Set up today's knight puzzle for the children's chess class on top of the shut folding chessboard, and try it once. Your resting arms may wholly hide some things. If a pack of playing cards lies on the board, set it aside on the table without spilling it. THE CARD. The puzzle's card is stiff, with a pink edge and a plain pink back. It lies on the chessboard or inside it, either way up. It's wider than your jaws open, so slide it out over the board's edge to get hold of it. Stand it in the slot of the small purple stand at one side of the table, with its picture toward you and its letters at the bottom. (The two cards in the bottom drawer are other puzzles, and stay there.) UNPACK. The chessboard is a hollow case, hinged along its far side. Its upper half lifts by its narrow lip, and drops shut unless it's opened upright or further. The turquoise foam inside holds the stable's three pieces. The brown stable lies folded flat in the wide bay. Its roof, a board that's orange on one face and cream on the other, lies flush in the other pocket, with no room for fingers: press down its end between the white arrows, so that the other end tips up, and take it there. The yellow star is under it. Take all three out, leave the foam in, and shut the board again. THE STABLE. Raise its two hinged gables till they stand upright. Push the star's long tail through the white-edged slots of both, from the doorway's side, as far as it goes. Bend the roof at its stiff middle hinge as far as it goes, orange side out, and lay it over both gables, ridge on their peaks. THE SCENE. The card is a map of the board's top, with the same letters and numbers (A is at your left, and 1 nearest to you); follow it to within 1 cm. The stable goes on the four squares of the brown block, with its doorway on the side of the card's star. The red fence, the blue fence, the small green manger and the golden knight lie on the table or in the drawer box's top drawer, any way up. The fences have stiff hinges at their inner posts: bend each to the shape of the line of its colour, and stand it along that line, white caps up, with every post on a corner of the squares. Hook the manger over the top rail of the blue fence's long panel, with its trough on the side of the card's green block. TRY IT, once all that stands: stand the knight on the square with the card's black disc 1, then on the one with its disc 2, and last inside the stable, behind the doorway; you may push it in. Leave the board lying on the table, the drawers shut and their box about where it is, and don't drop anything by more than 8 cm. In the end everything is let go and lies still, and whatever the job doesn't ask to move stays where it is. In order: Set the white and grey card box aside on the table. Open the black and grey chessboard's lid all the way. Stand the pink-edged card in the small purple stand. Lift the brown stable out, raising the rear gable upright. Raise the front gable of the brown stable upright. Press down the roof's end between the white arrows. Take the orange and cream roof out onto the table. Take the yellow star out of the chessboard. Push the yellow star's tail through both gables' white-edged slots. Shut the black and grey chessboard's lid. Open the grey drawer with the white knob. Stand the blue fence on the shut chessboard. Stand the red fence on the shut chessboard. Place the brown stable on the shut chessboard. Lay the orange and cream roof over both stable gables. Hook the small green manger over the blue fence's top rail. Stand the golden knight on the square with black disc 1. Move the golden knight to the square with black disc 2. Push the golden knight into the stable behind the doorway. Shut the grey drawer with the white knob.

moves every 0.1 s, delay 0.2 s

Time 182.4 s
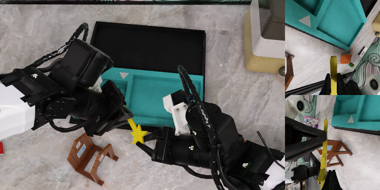C561 R498653308419549533555582513000 L494653321556581516570443543009

R501503499 L501511491496502502492
R501503499499499500516 L501511491496502502492
R501503499499500500516 L501511491496502502492
R500502498499499500513 L501511492496502502492
R497499498 L500511492496502502492
R497498498 L500511492496502502492
R497498498 L501511492496502502492
R497498498 L500511491496502502492
R497499498 L501511492496502502492
R498499498 L501511492496502502492
R498499499 L500511492496502502492
R498499499 L500511492496502502492
R498499499 L501511492496502502492
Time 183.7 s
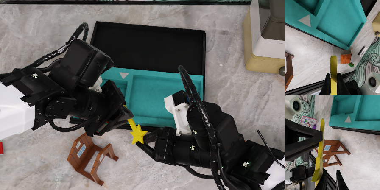C561 R499654308420550532556582512014 L494653321556581516570443544009

R498499500 L501511492497502502492
R498499500 L501511493497502502492
R498498500 L501511493497502502492
R498498500 L501511493497502502492
R499499501 L501511493497502502492
R499498501 L501511493497502502492
R499498501 L501510493497502502492
R499498501 L501510494497502502492
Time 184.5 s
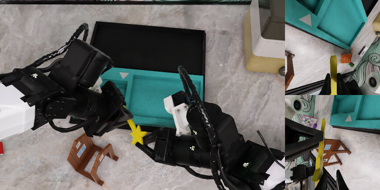C561 R499654307419550531556582512014 L494653321556582515570444544009

R499498501 L501510494497502502492
R499498501 L501510494497502502492
R499498501 L501510494497502501492
R499498502 L502510494497502501492
R499498502501501501486 L502510494497502501492
R499498501501501501486 L502510494497502502492
R502502502 L502510494497502501492
R504504502499502498500 L502510494497502501492
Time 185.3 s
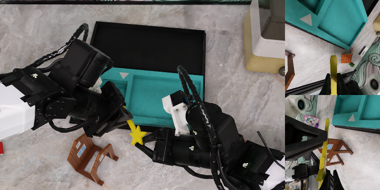C561 R498653307417547531553583514000 L494653320556582515570444544009

R504504502499502498500 L502510494497502501492
R504504502499502498500 L502510494497502501492
R503504502499502498500 L501509494498502501492
R503504502 L501509494498502501492
R503503502 L501509494498502502492
R503503502 L501509494498502502492
R503503502 L501509494498502502492
R502503501 L500508494498502501492
R502502501 L500507494
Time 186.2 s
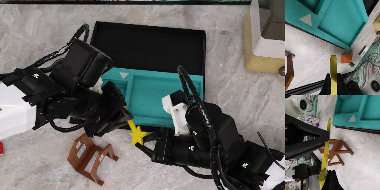C561 R498653307418548531554583514000 L494654320556582515570444544009

R501501502 L499506494
L499505494
R500499502 L499504495498501502492
R500499502 L498504495498501502492
R500499501 L498504495498501502492
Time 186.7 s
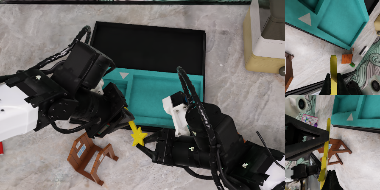C561 R498654307419549531555582513000 L495654320556582515570444543009

R499498501 L498503495
R499498501 L498503495
R499498501 L498503495
R499498501 L498503495
R499498501 L498503495
R499498501 L498503495
R499498501 L498503495
R504496500 L498503495
R510493499 L498503495
R514491497 L498503495
R518489495 L497503495497501502492
R517489491501499500514 L496504495497500502492
R515491488500498499514 L495504496497500502492
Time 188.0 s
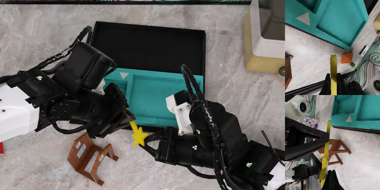C561 R501652308419548533555583512000 L495654320557581514571443543009

R513496485498497498525 L495503500
R510493485499496499516 L493504503500498503492
R506493487499496500513 L491504506501497504492
R503491488500495502506 L490505507502496505492
R500493488500495502500 L489505509502495506492
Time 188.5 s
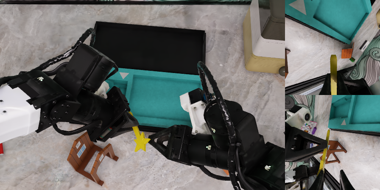C561 R507650307422551536557581510028 L497654316560580508571443542009

R499493489500494503500 L489505509503495506492
R498493489499494503500 L489505510503495505492
R497494489499494503500 L489505510503495505492
R497494488499494503500 L489505510503495505492
R497494488499494503500 L490504510503495505492
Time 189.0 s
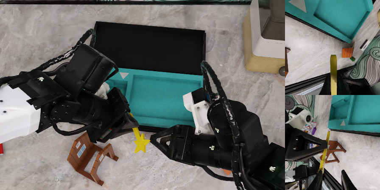C561 R508649307422551537558581510031 L497654316559580507571444543009

R497494488499494502500 L490504510503496505492
R498500489498495501500 L493501510503496502492
R505524492492499492500 L500490510504498498492
R509538494489502488500 L504486508504499495492
R510538495489503488500 L505486506504500495492
